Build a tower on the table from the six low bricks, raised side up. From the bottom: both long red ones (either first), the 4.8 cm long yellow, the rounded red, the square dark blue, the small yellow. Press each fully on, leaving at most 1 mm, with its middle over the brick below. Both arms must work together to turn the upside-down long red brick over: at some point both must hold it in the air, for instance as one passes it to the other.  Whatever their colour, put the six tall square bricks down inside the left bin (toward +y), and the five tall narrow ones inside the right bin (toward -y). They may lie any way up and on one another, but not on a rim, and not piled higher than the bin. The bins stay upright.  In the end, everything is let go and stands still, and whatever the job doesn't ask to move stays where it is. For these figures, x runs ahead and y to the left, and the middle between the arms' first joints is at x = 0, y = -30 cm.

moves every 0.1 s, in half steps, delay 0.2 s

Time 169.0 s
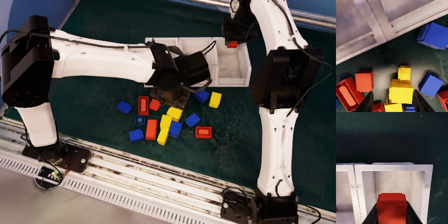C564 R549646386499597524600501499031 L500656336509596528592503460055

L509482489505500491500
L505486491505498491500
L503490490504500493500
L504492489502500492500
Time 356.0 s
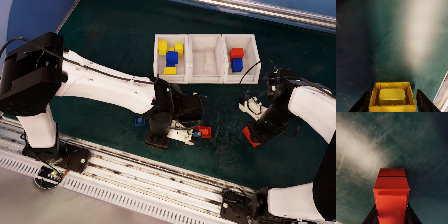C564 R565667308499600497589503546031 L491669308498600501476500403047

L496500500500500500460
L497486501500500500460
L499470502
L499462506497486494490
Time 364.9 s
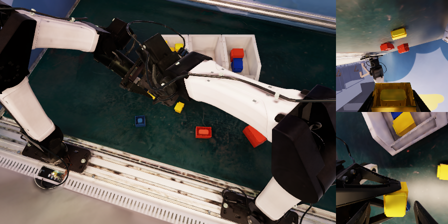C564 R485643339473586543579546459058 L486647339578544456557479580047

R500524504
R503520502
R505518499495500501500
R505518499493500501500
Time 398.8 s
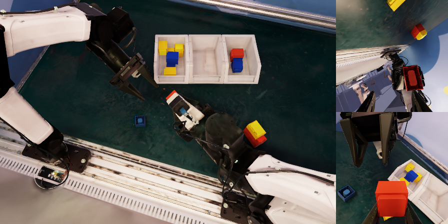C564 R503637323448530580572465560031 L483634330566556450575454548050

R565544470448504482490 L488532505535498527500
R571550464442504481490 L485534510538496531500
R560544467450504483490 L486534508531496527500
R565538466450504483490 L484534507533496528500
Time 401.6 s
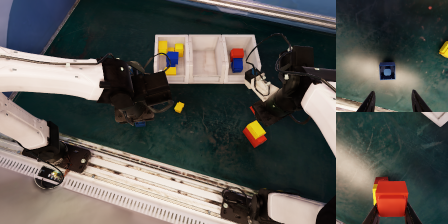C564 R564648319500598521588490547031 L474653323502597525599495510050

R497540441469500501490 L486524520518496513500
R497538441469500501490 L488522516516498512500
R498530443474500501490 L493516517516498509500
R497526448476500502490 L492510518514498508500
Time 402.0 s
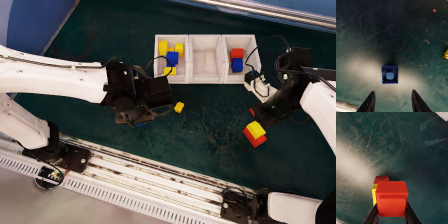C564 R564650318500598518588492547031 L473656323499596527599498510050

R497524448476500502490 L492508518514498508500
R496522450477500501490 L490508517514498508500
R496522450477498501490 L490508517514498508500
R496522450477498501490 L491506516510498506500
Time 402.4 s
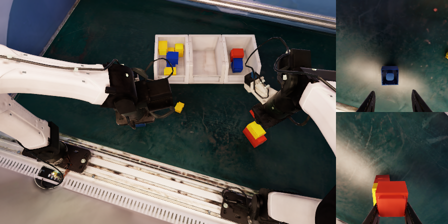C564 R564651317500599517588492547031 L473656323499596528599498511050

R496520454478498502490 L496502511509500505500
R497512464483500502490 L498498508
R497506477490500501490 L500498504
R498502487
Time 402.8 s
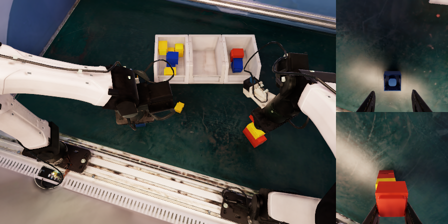C564 R564653313500600510588496547031 L472657325496594533599501511050

R499500493
hold
hold
hold
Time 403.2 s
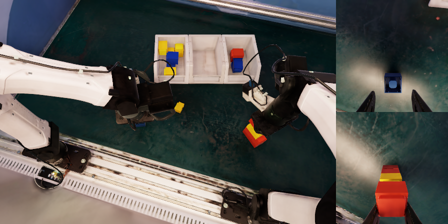C564 R564654311499600507588498547031 L472657325495594534599501511050

hold
R502502501500500500490
R504504498
R503506495497500501490
R503506495
R501506498497500501490
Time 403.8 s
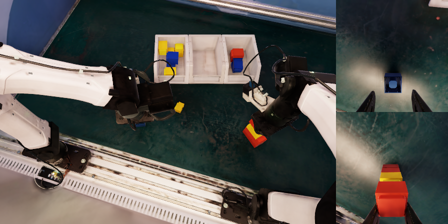C564 R564654310499600506588498547031 L472657325495594534599501511050

R501506498
R500506500
R500508500496500500490
R498512499
R498512499495500501490
R500512500495500501490
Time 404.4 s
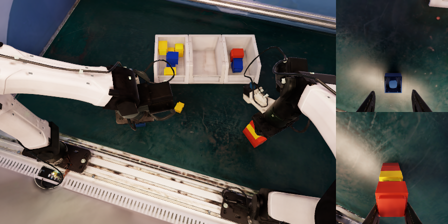C564 R564655310499600504588499547031 L472657325495594534599501511050

R499512502495500501490
R498510503495506501490
R500510504495512501490
R499510502495500501490
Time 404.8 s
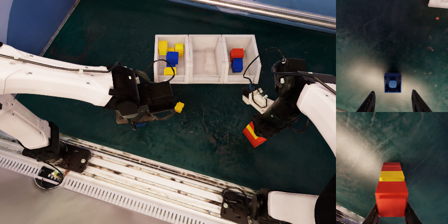C564 R564656309499600503588500547031 L472657325495594534599501511050

R499512502496486500490
R499516497493492501490
R499520495492504502490
R499522490490506501490
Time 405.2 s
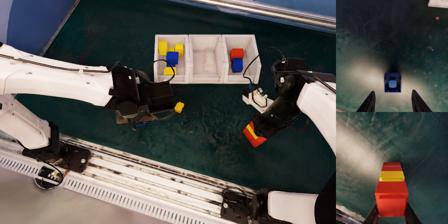C564 R564656309499600502587500548031 L472657325496594533599501511050

R498526487487504502490
R498526487488502500490
R498524487488502500490
R498524487490502501490
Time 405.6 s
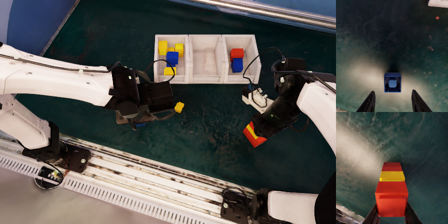C564 R564656309499600502588500548031 L472657325496594533599501511050

R498526487490502501490
R498524487490502501490
R498524487488502500490
R498524487490502501490
R498524487490502501490
R498524487490502501490
R498524487488502500490
R498524487488502500490
R498524487490502501490
R498524487490502501490
R498506496500502500490
R496486507510500499490
R493478517513500498490
R490468526517498498490
R491472527514498499490
R489474528514496499490
R495478525510500499490
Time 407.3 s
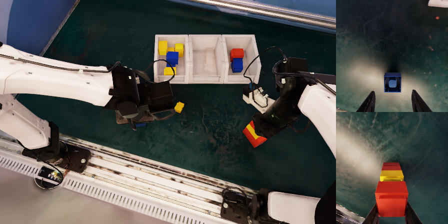C564 R564654310499600506588498548031 L472657325496594533599501511050

R501484519510502499490
R504488514507504499490
R506492510505506499490
R505494507504506500490
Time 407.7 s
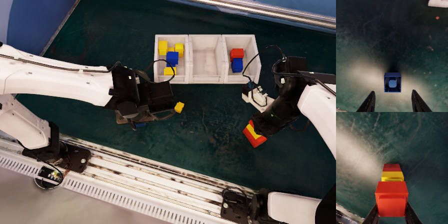C564 R564653310499600507587497549031 L472657325496594533599501511050

R504496505503506499490
R502502504500504500490
R501506503497504501490
R502512501495504501490
R500516500492504502490
R500516500492504502490
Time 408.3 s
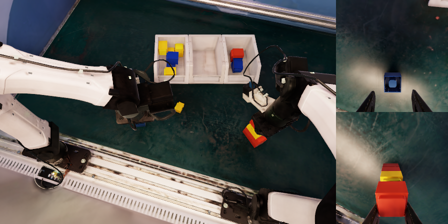C564 R564654310499600506588498548031 L472657325496594533599501511050

R500516504493502501490
R500510504495508501490
R500510504496514502490
R501510503496502500490
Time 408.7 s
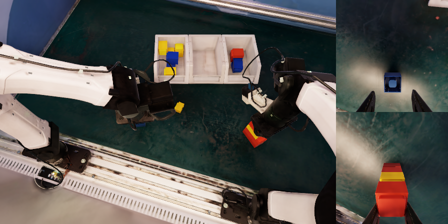C564 R564656310499600502588500548031 L472657325496594533599501511050

R499508502497488501490
R501510498496494500490
R499514495493504501490
R498516492493506501490
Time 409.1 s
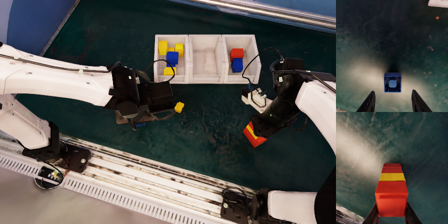C564 R564657310498600501588501548031 L472657325496594533599501511050

R499518490490504501490
R499518490490504501490
R499518490490504501490
R499518490490504501490
R499518490490504501490
R499518490490504501490
R499518490490504501490
R499518490492504502490
R499518490493504501490
R499518490490504501490
R499518490490504501490
R499518490490504501490
R499518490490504501490
R499518490490504501490
R499508497496502500490 L502520497500500496500
R501498503501500498490 L507540492502502492500
L505562491502502492500
L500576496
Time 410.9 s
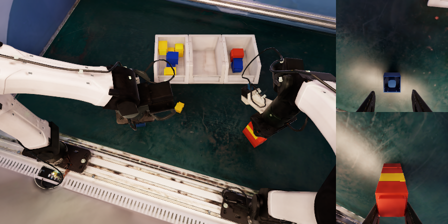C564 R564657310498600501588501548031 L473658325497594534599499510050

L500566500500498496500
L499550502500498496500
L499530502
L497518501
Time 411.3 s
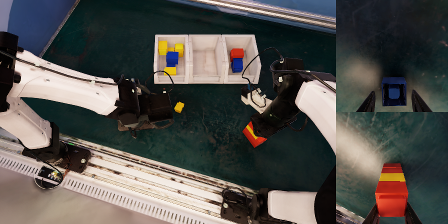C564 R564657310498600501588501548031 L472668324497594534600500509050

L496512500
L493512501
R502498501500500500518 L489512499
R502498501500500500518 L489512499
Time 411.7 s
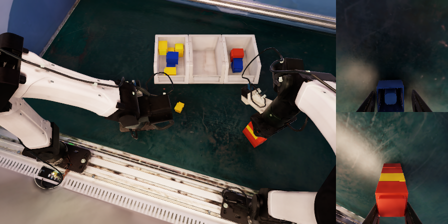C564 R564657310498600501588501548031 L473668324499594534600498509050

R501498503500500500516 L489510499
L496506500
R496500502
R496498502
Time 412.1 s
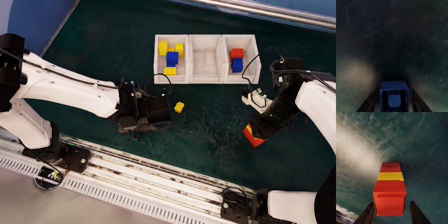C564 R565657309500600501588500548047 L472670324499594534600498509050

R496498502 L499502502499498502460
R496500502 L497502501501498503460
R497486498 L498500499499500502469
R499472495497500501500 L500496500500500500470
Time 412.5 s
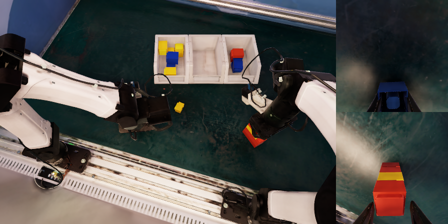C564 R565657309500600501588500548047 L472670324498594534600498510031

R496444495498500503500 L503494502499500497470
R495420497 L506490501497502494490
R492428493 L508488502496502491490
R472436496510500515511 L513478505492504482490
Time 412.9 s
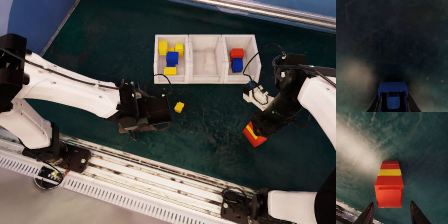C564 R565650311500600501588500548047 L472670324498594533599498510031

R454448497516500528511 L520466509488508472490
R439458509525500537505 L527454513482510462490
R431464520532500541500 L534448513479514456490
R426472529536498546500 L539448508478516453490
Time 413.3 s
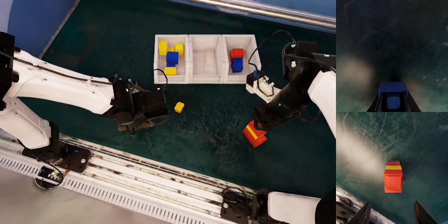C564 R560642311491599507588504548058 L473667325507596528599489511031

R424478533538498547500 L541448505477518452490
R422480532537498549500 L544446504478520450490
R421478533537498549500 L545444505477520448490
R419474532539498550500 L548440504480522447490
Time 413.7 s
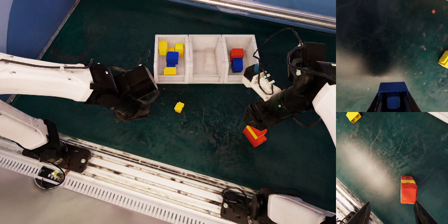C564 R551638314472593522586514549058 L476661328527595515595471513031

R417470533540498551500 L550436505481522445490
R416466535542496552500 L553430505482522443490
R416462538542496552500 L553426505481522441490
R418460539542496552500 L553420507484522440490
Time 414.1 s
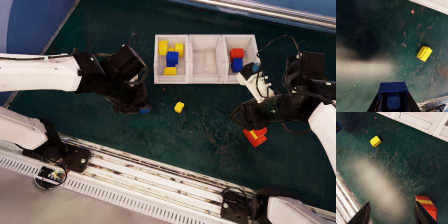C564 R541637316454581535582525551058 L479655330547588502587454515031

R419456537545496551500 L555416508485522438490
R421452538545496551500 L557412509486522437490
R423448539547498550500 L556408511487520435490
R423442542549498551500 L555408513487520435490
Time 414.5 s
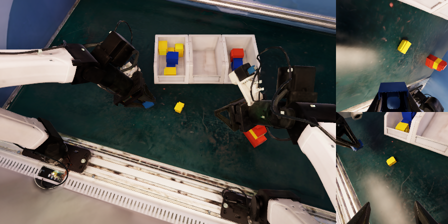C564 R530636318438564546576535555058 L483648332565575490576438520031

R424438540551498552500 L552408514487520435490
R427428539553498553500 L549408512487518435490
R430422538555498552500 L547406511487518435490
R434420536554500551500 L541408509488518436490
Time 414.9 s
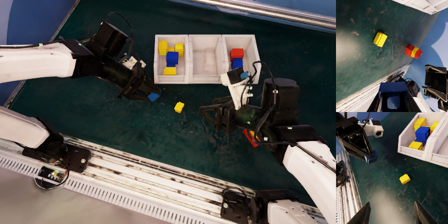C564 R519636321427542553568543560058 L488641334580556480560424526031

R440416533554500547500 L534416505488516440490
R459414527550504538500 L524430502493514452490
R470412524548506532500 L520432502498514460490
R477416519544506527500 L517436503502512464490
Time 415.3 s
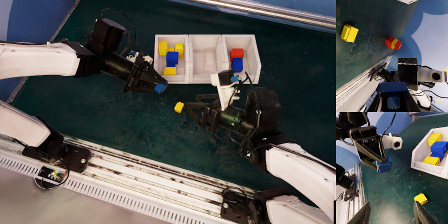C564 R509635325420522555558548565058 L492634336590535474542416534031

R478432515539504525500 L512444502503510467490
R483444509532504521500 L509454500504510472490
R487450506528504516500 L507460499505510475490
R490452506525504512500 L504460500506508478490
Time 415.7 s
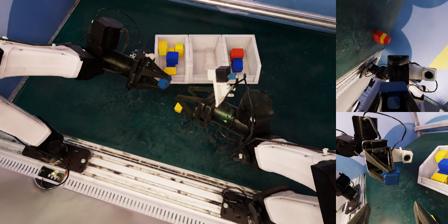C564 R505630328419509558555547569058 L494630337593524471534413537031

R489460507520504509500 L503466499506508481490
R488466509518504508500 L501468498505508482490
R491464508517504507500 L501472498506506485490
R496458507518504508500 L499474497508506486490
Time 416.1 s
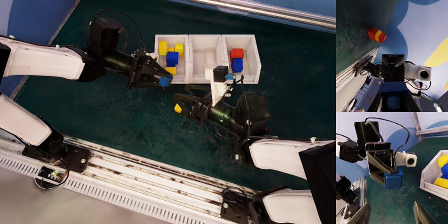C564 R503630328419507558554547570058 L495628337593519469530413539031

R499452506521502507500 L499476497510506487490
R499452506521502507500 L499476497511506488490
R499452506521502507500 L499482497509506492490
R499454506521502507500 L499486497506504494490
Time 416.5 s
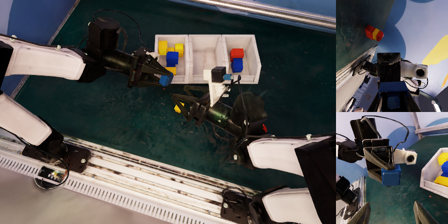C564 R502631329419507558554547569058 L495627337593516468528412538031

R498456503519502506500 L500490500505502496490
R499466502515502506500 L502492501
R500476500511500504500 L502496501
R500482500508500502500
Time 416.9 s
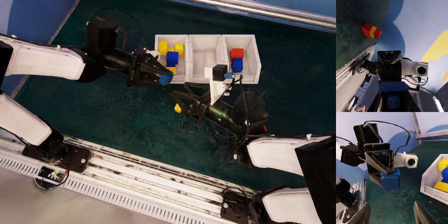C564 R502627330420502559554544572058 L495625337593514467526410536031

R500490500
hold
hold
hold
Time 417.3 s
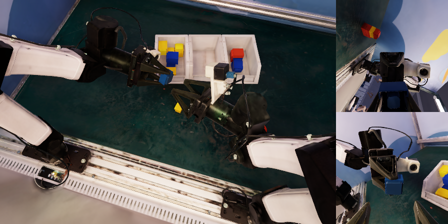C564 R502625330420499559554542573058 L495625337593514467526410535031

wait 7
R491508516498494503500
R483510530500488509500
R482512527498488508500
R479504516500490509500
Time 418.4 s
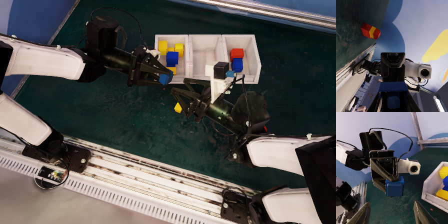C564 R501625332418499558552543574058 L495625337593514467526410535031

R479490509503492506500
R475492511503494506500
R475500511500494504500
R476508505498496503500
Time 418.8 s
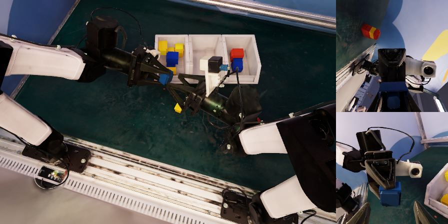C564 R498625335417496555548543576058 L495625337593514468526410535031

R486508504
R488506505
R488506509
R486506513
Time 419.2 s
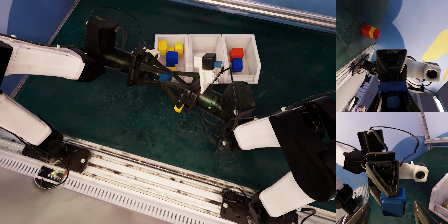C564 R495625336415495553546544577058 L495625337593514468526410535031

R487510511
R493512508
R497514505
R498514503
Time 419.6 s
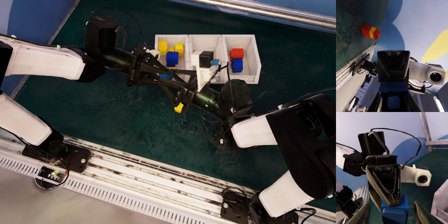C564 R493624337415494553546543578058 L495625337593514468526410535031

R498514503
R498514503
R498514503
R499510502496500500460
R500502500499500502460
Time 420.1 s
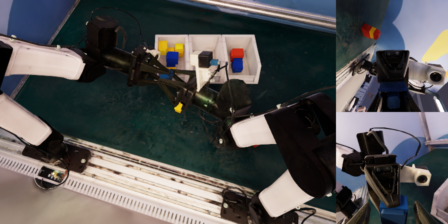C564 R493626338416495554546544577058 L495625337593515468526410535031

R500498500500500500462
R500500500500500500470
R500498500500500500470
R500498500500500500470
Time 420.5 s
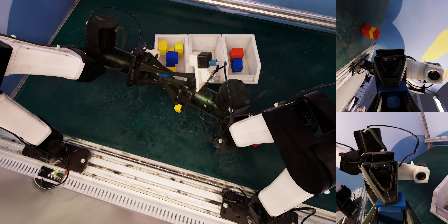C564 R492626338416496554546545576031 L495625337593515468526410535031

L499498502500500500520
L497498501500500500520
L499498497500502500518
L503498495
R525502484 L503500495
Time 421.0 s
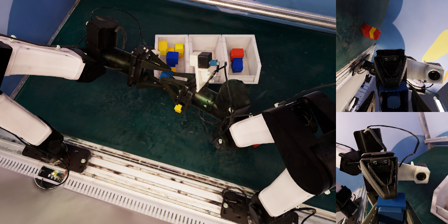C564 R492626338416496554546545576031 L495625337593515468526410535049

R552504470498500496490
R572512463489500482490
R581514463481500469490
R573528465474496457490
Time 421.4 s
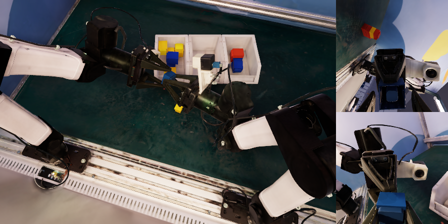C564 R498625335417497555548545575031 L495625337593515468526410535049

R567560462460496449490
R564584465450494446490
R566586461447496444490
R567582455447494444490
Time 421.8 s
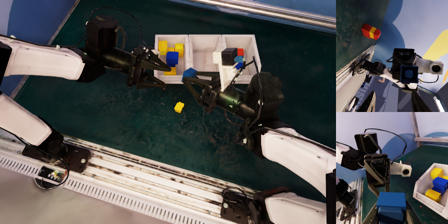C564 R510621334420515559559538571031 L495625337593515468526410535049

R568576449448494445490
R570572446449494448490
R574568443452496447490
R575564441454496448490
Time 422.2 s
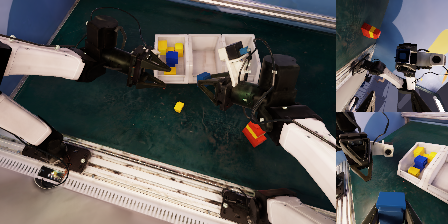C564 R521626333429544555570533563031 L495625337593515467526410535049

R575560441454496448490
R577560442453498450490
R579556442453498450490
R579550442454500451490
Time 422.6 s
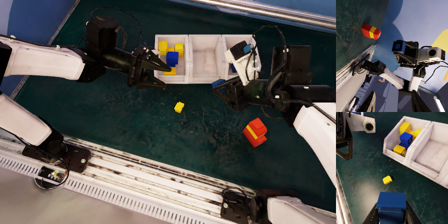C564 R532630330445568548578523558031 L495625337593515467526410535049

R581544443454500451490
R581542443456500452490
R582540441456500452490
R583538444457502450490
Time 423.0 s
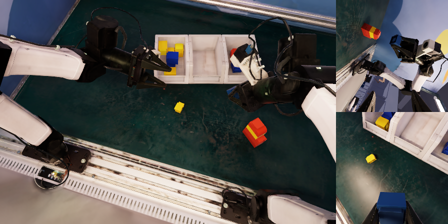C564 R544634327465586538584511553031 L495625337593515467526410535049

R583534444457502450490
R572536447459502458490 L484500504
R562540448462502467490 L466500511497500501500
R541534452468502479490 L467500509
